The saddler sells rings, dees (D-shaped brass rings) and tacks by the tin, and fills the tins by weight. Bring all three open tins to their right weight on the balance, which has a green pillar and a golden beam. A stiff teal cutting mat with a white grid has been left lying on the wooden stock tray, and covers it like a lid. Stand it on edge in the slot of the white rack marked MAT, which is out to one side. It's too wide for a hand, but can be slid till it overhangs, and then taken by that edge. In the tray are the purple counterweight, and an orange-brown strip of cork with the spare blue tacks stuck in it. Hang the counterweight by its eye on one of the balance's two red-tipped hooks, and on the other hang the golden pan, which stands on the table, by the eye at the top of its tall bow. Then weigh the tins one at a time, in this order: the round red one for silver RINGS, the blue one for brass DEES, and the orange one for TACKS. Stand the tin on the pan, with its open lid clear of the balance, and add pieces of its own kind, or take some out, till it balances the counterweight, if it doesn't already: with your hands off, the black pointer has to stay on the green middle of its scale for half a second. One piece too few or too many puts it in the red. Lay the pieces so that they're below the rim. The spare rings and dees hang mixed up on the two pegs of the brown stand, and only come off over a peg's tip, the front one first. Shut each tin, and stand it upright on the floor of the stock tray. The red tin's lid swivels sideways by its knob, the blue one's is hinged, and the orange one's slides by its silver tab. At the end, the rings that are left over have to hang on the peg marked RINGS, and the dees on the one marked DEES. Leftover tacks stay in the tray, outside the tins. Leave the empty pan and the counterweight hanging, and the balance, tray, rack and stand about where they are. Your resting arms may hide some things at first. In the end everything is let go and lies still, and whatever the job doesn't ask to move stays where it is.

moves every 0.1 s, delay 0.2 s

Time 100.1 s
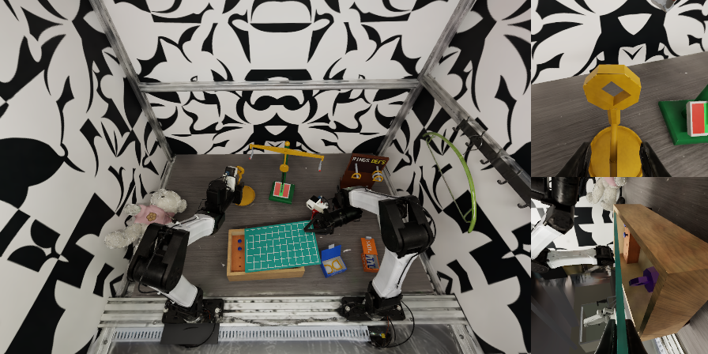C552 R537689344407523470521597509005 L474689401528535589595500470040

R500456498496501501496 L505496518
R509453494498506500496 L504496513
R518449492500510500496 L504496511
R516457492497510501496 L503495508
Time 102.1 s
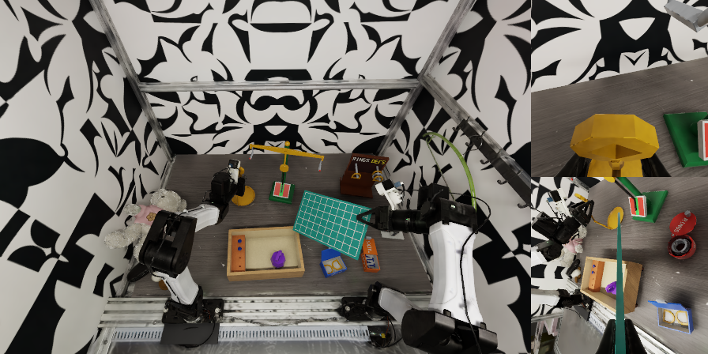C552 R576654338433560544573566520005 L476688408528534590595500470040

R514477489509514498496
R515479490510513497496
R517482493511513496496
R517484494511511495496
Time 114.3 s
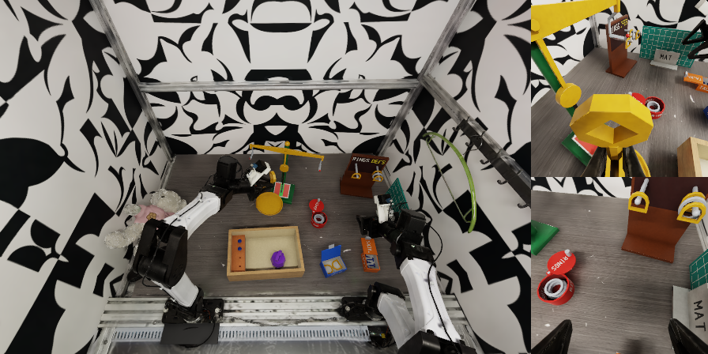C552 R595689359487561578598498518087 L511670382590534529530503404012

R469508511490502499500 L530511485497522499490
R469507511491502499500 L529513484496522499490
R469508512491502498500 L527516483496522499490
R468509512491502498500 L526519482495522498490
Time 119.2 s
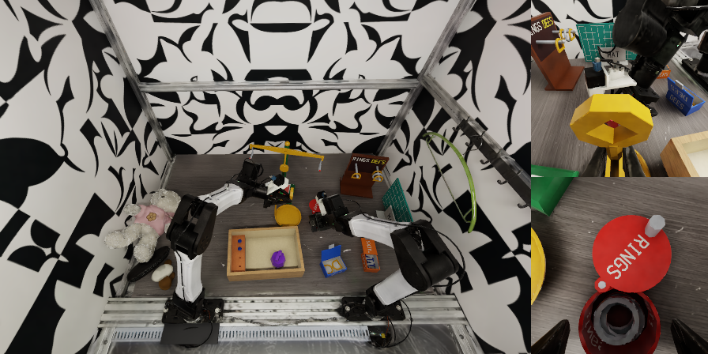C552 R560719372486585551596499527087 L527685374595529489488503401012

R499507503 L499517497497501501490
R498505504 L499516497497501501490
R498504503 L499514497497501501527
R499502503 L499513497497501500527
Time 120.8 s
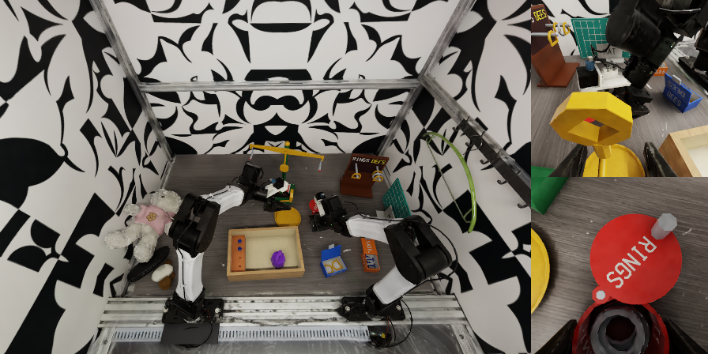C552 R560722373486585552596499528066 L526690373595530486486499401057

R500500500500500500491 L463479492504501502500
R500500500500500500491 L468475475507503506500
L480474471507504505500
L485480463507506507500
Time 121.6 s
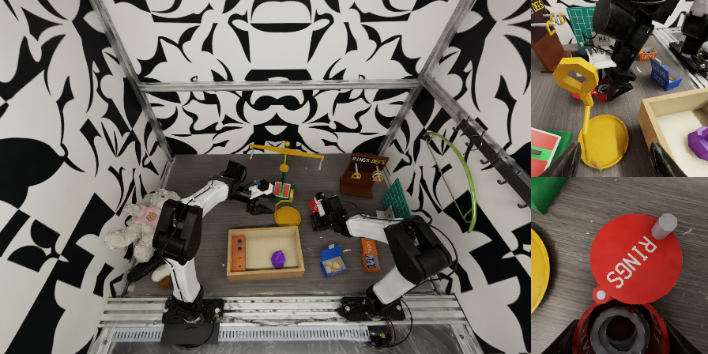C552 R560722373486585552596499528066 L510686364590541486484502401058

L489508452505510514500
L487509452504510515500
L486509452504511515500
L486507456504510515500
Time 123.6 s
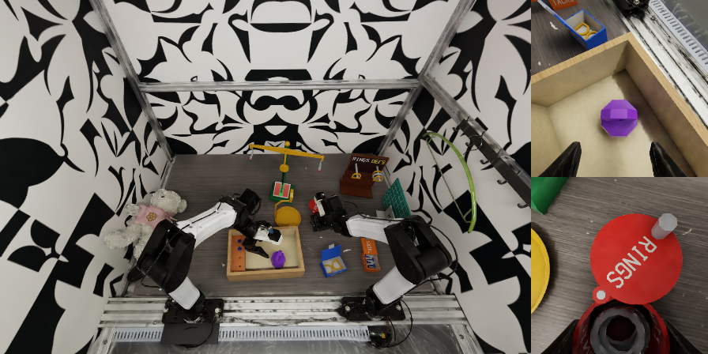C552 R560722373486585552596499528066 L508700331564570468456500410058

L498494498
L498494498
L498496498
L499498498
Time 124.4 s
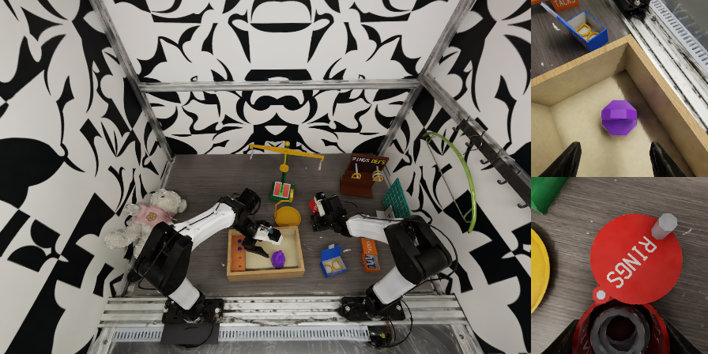C552 R560722373486585552596499528066 L508699331564570469456501410058

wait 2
R502494500500497500490 L506506498499501500506
R505489500500495500490 L511514495499501499506
R511485499500492500490 L515519493498501499500
R518481498500490500490 L517524494497501499500
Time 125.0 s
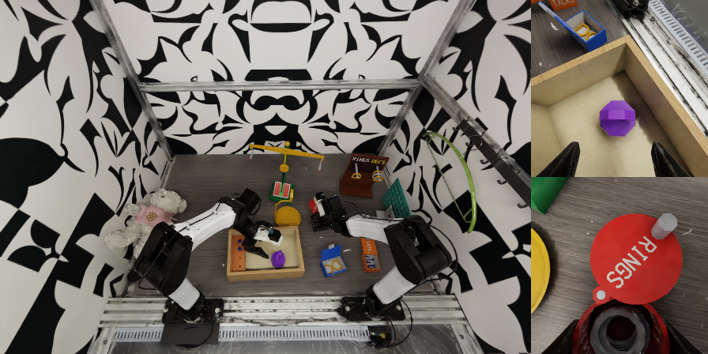C552 R560722373485585551596498530066 L508699329564570468455500411063

R526480498501489501490 L517522498497500499500
R527480500503487502490 L516520499
R525483501504485503490 L513515499498500498500
R520486501504485503490 L510512500
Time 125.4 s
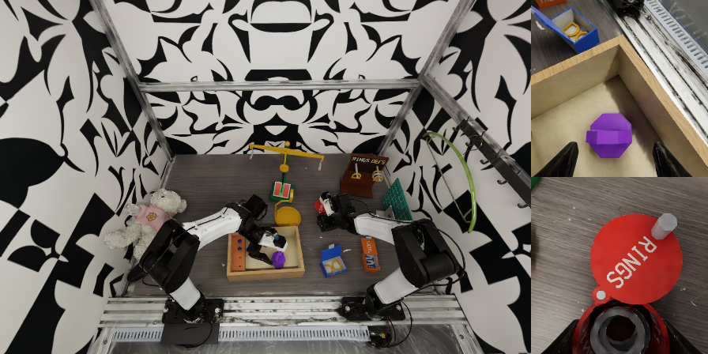C552 R570721372485587547594498535066 L512705326563570466454497411063

R509487502504487503490 L507509501
R504488502505487503490 L505508501
R502489503505488504490 L504507500
R504491504505490504490 L503507499
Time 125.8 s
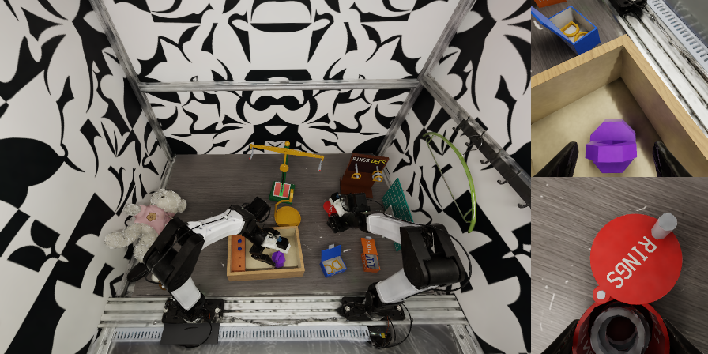C552 R578722371481588544590498543066 L514707326563570466454498411063

R501490504505492504490 L503506499
R498493504504492504490 L503506499
R496495504504492504490 L503505499
R498497505504493504490 L502502499
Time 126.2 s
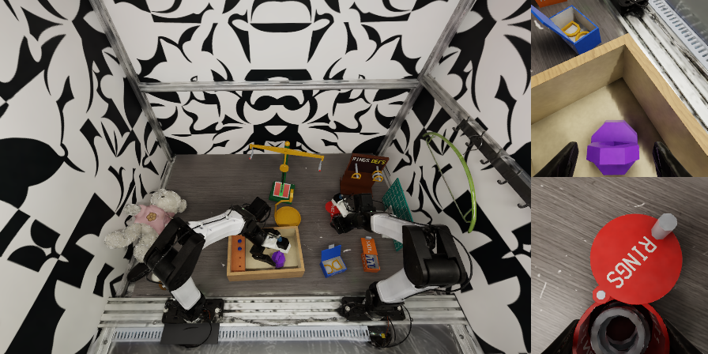C552 R581722370478587544587497549066 L514708326563570466454498411063

R498497505503494503490
R498499504503495503490
R498502503502495503490
R498501502502496503490
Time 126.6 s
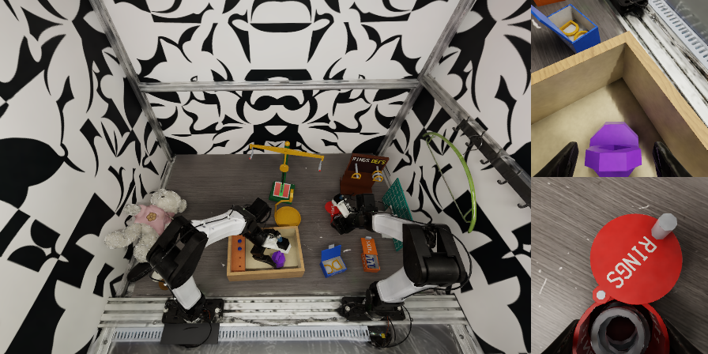C552 R581722371475586544585498553066 L515708326564569465454497411063

R498501501501497502490
R498501499
R498501499
R498501499500499501523
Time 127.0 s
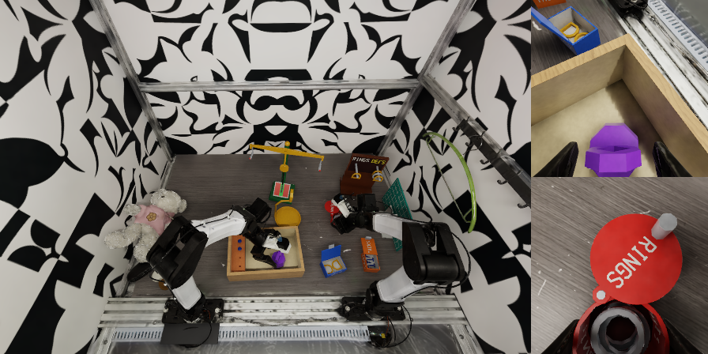C552 R581722372473585545583498555066 L515708326564568465454497411063

R498501499499499502523
R498501499499499502516
R498499499
R498498500
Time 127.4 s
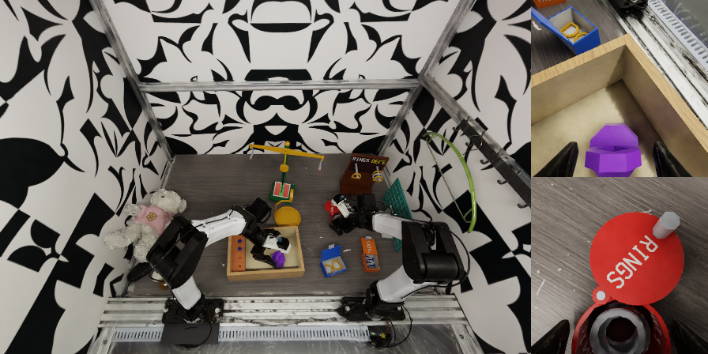C552 R581723372472585545583498556087 L515708326564568465454497411063

R499498500
R499498500
hold
hold
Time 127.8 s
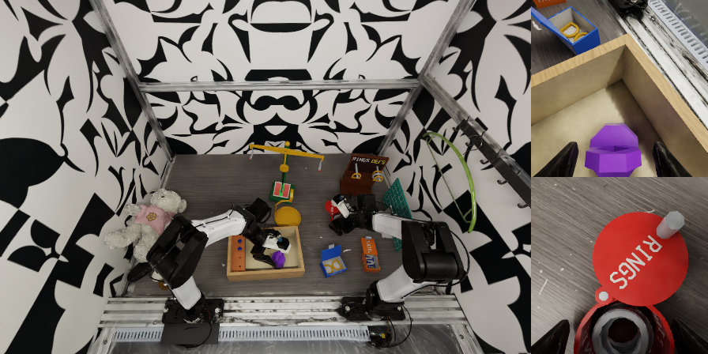C552 R581723372471585544583499556087 L515708326564568465454497411063

hold
hold
R500498501
R500498501
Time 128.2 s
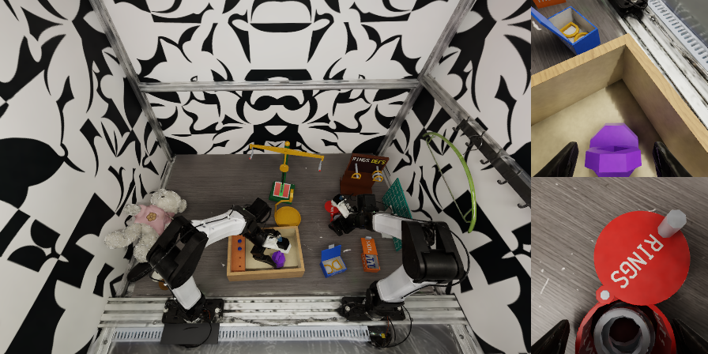C552 R581723371471585544583500556087 L515708326564568465454497411063

R500498502
R500498502
R500498502
R500498502
R500498502
R500498501
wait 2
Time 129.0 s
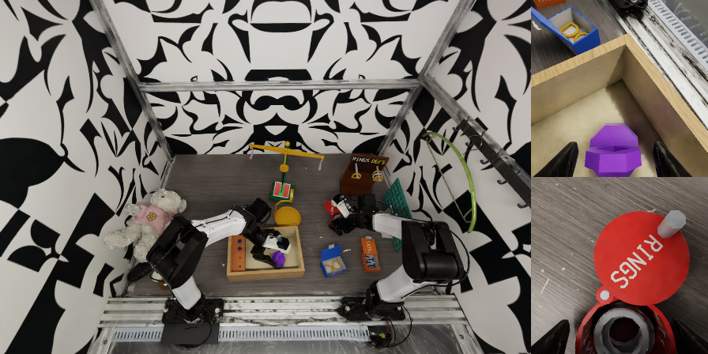C552 R581723372471585544583499556087 L515708326564568465454497411063

hold
R502489498 L500500500500500500469
R504479495 L500500500500500500469
R506466492 L500500500500500500483
R507460490 L500500500500500500493
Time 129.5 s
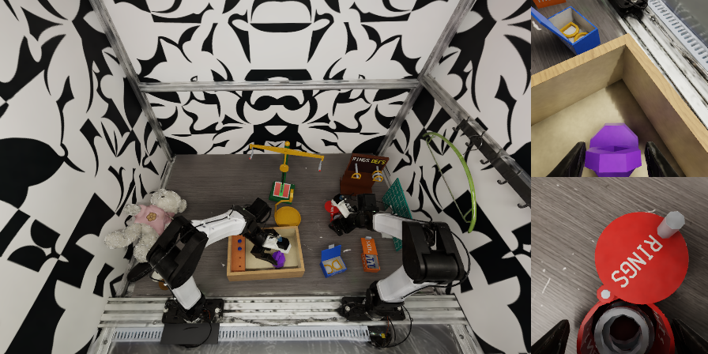C552 R581721371471585544583499556087 L515708326564568465454497411040

R496466489502494504494 L500500500500500500493
R486475489503488509494 L500500500500500500493
R475485490504483513484
R468487494506480515487
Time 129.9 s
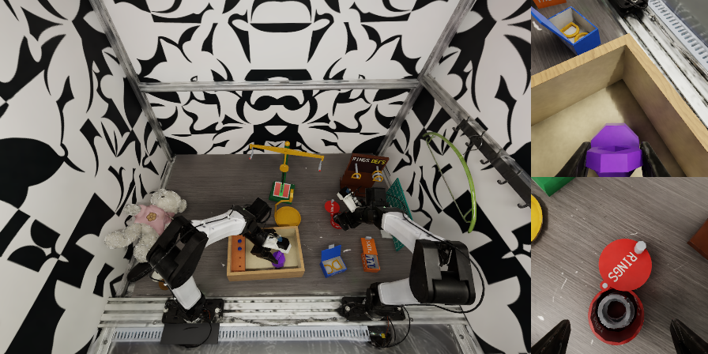C552 R582707371468581549582498558082 L515708326564568465454497411040

R462484498509479516481
R460483501510478517487
R459482503511478517481
R458483504511477517487
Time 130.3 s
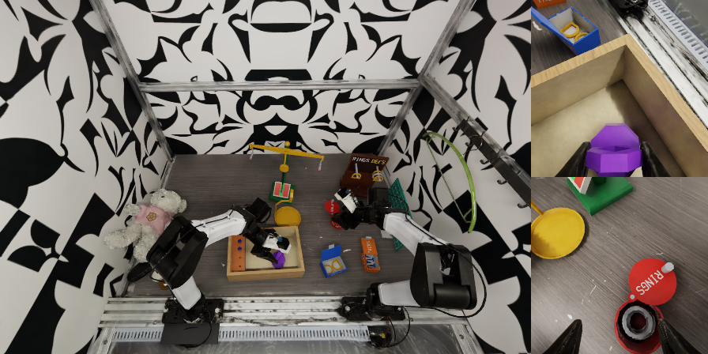C552 R574702370449572547571505571058 L515708326564568465454497411040

R457481505512477517484
R457479506513477517490
R458477505513477518495
R459477505512477518500
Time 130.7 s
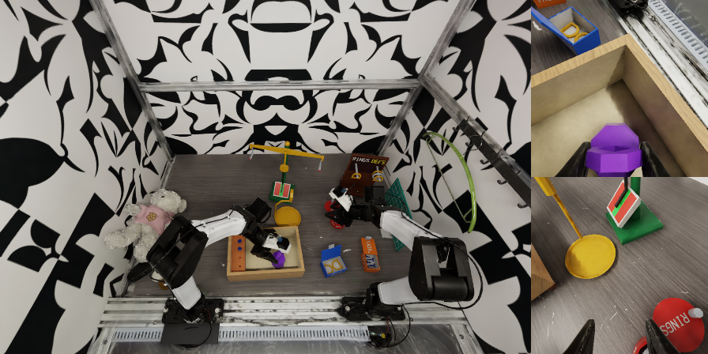C552 R562698371430558540554508584037 L515708326564568465454497411040

R460478504512477518500
R460478503512477517500
R461482502512477516500
R465485501510479515500
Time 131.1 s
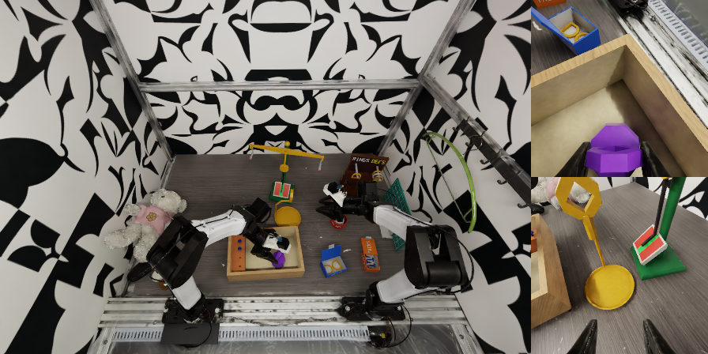C552 R551692373414542529535506594037 L515708326564568465454497411040

R471488500509482513500
R481493498506488509500
R484496498504492506500
R485498499503495503500
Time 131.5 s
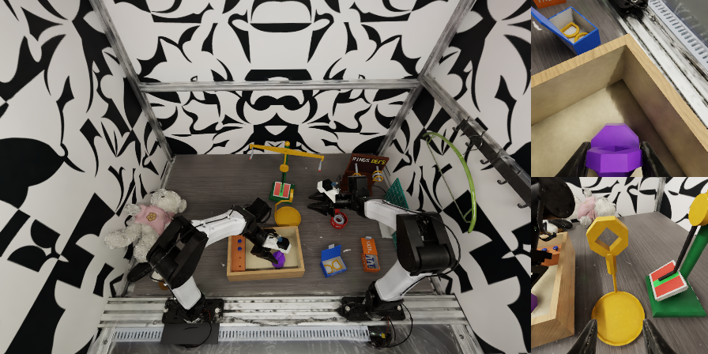C552 R543688374406529517518501598037 L515708326564568465454497411040

R484501500501497502500
R485503501
R487505502
R488508503
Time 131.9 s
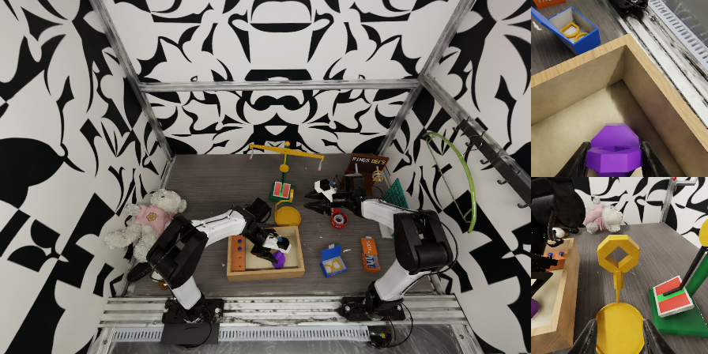C552 R539686374405526515515497599037 L515708326564568465454497411040

R488509503
R490509503
R493509503
R496509503
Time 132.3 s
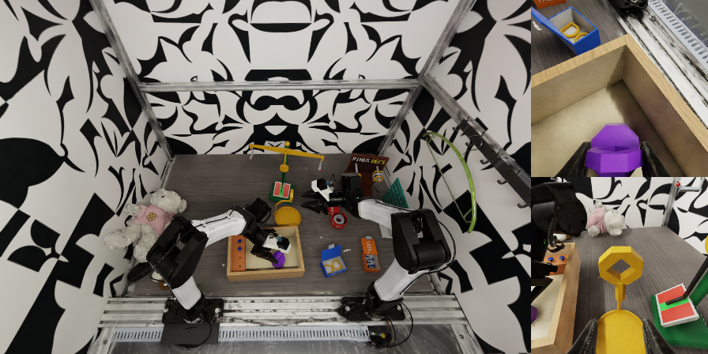C552 R536685374404525514514498599037 L515708326564568465454497411040

R497510502
R497510502
R497510502
R498509501
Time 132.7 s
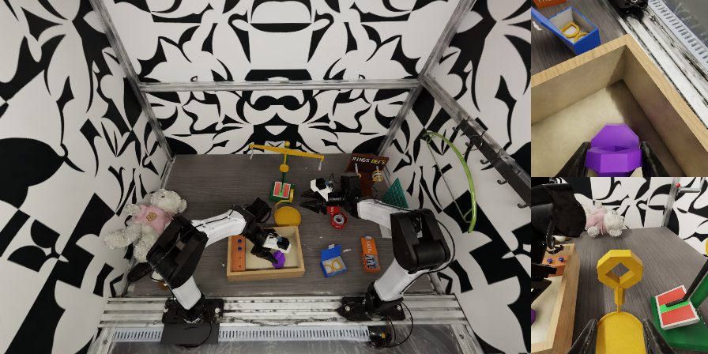C552 R535686374404525514514498599037 L515708326564568465454497411040

R499506500
R499502500
hold
R500502499
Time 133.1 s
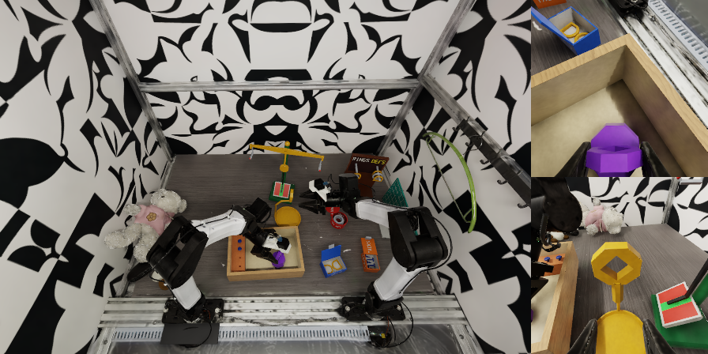C552 R535687375405526515515499599037 L515708326564568465454497411040

R500502499
R501502499
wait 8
R492500500 L500493500
R484500500 L500485500
R479499501500499500500 L500471500
R478498503 L501458501
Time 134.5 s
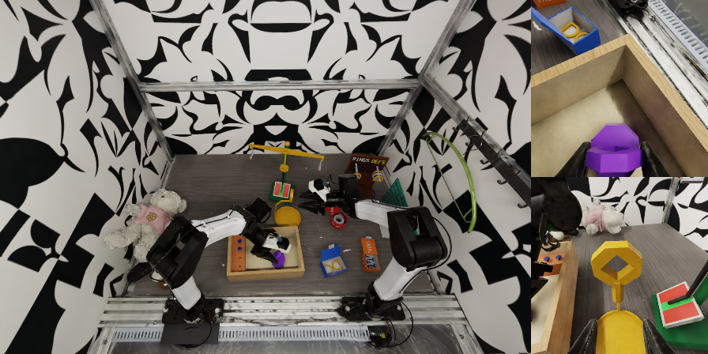C552 R533688374404526514514500599037 L515708326563569465454496411040

R482496506 L503445501502500497490
R485494508 L503437501503500495490
R489491509503501501500 L502446499502500495490
R491490509504501501500 L498454503502493495490
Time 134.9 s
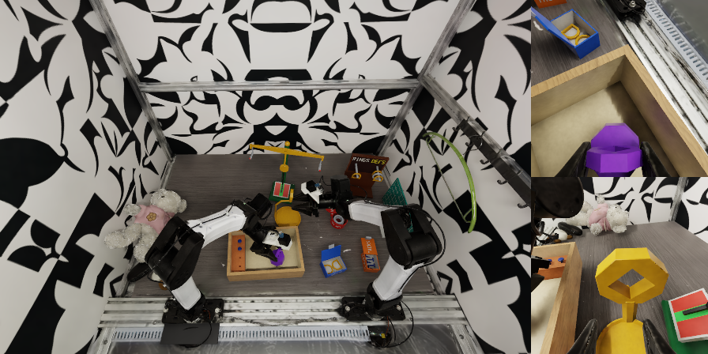C552 R527690373404527511512502599037 L515699327562570465455495411040

R492489509504501501500 L493460508502485496490
R493489508504501501500 L491461516503478495490
R494490508504501501500 L489463524504474494490
R495490508504501501500 L488469531504473494490
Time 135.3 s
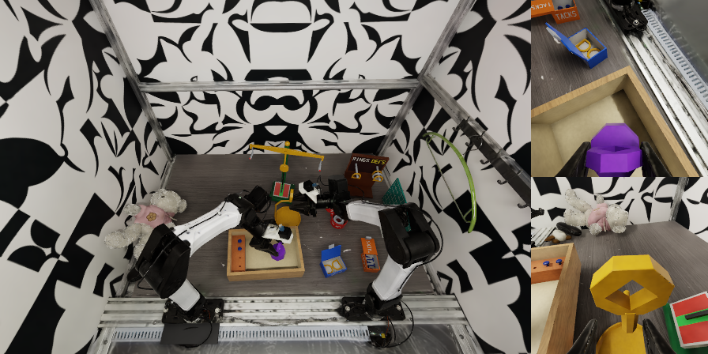C552 R526690373404527511512502599037 L513689328565570471463496407040

R496490507504501501500 L489474535505472494490
R496490507503501501500 L489475538506472494490
R496490506503500501500 L489473540507472493490
R496491506503500501500 L489471543509472493490
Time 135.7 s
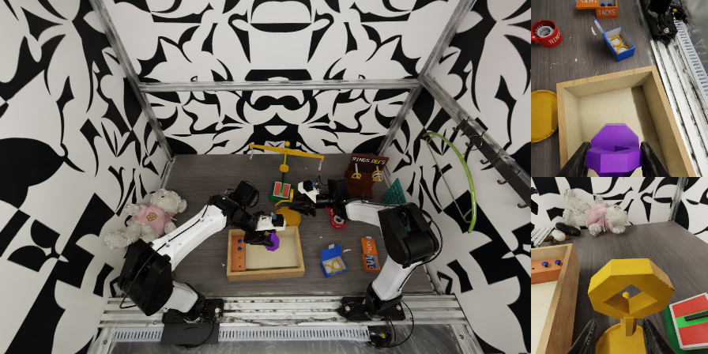C552 R525690374405527512513502599037 L508686336570571490490495401040

R498495503 L489470545510472492490
L489469545511472492490
L488468546512472492490
L488466547513472492490
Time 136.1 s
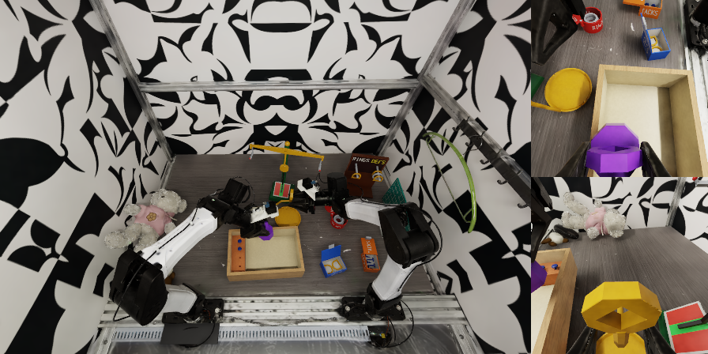C552 R525687375404526513513499599037 L503684346569571509517496402040

L487464549513471492490
L486462550514470491490
L486461552515470491490
L485459553516470491490
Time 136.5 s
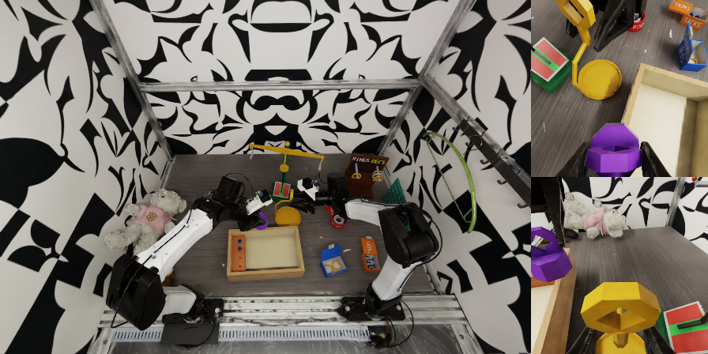C552 R525688375404526513513499599037 L498682356564572527543496410040

L484457554517470491490
L483456555518469491490
L482455557518469491490
L482454560519468491490
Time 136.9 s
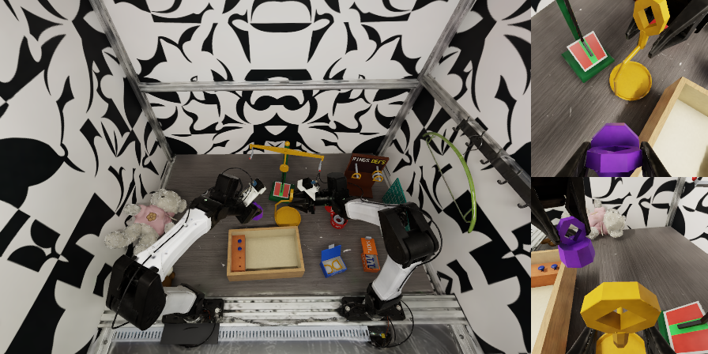C552 R525688375404526513513499599037 L493681365554571545565498424040

L482453562519468491490
L488451552520476491490
L489446553521475491490
L488443556522474490490
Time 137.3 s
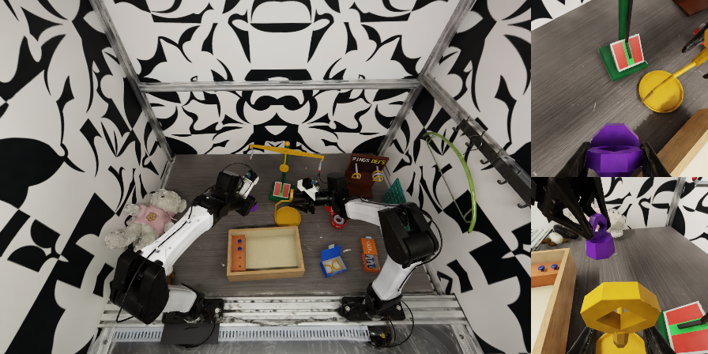C552 R525688375404526513513499599037 L488682375540572557582499443040

L491444550521478491490
L493445552522477491490
L493445551522477491490
L494446550522478492490
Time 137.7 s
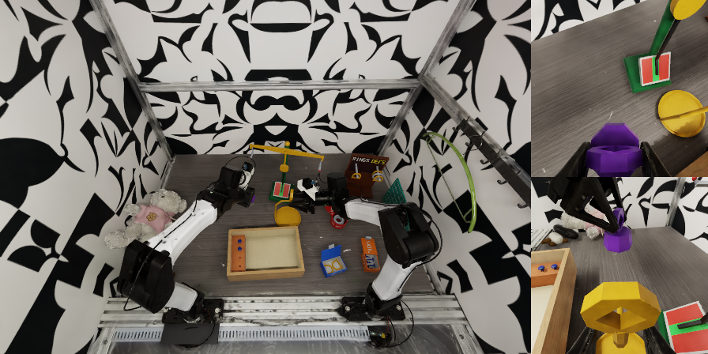C552 R525688375404526513513499599037 L485681384528570566592500461040

L497445548522483492490
L500445543521488493490
L503444541521492493490
L503445534520494493490
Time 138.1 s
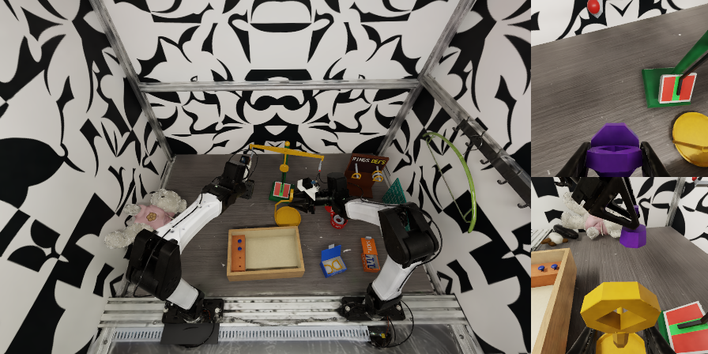C552 R525688375404526513513499599037 L483681391520569570596501472040

L502447532520495493490
L502448530520495494490
L503448531519495494490
L503448532519495494490
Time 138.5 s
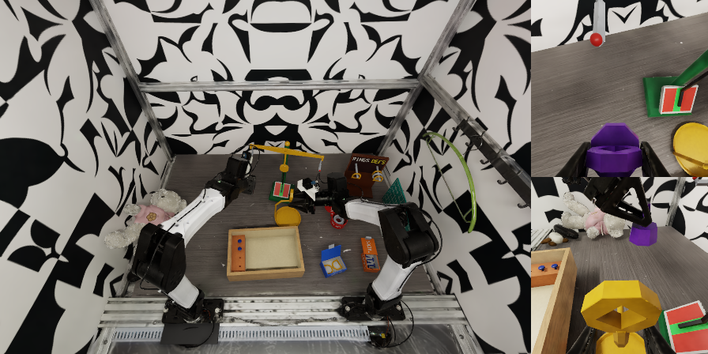C552 R525688375404526513513499599037 L485680395520568571596500472040

L502447532519495494490
L501449530519495494490
L499451526518495494490
L498452524518495494490
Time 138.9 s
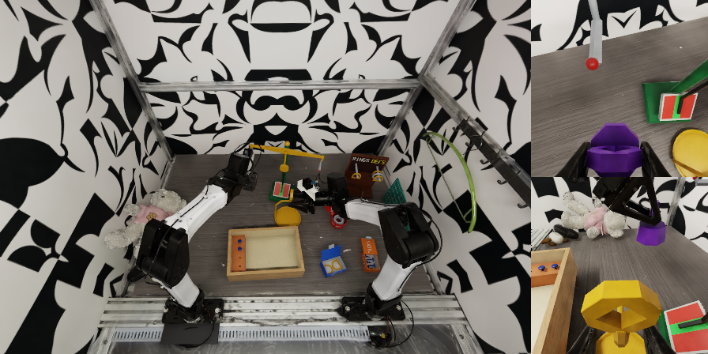C552 R525688375404526513513499599037 L486679398520567571596500472040

L498451523518495494490
L499450522518495494490
L499450522518496494490
L499451522518496494490
L499454521517496495490
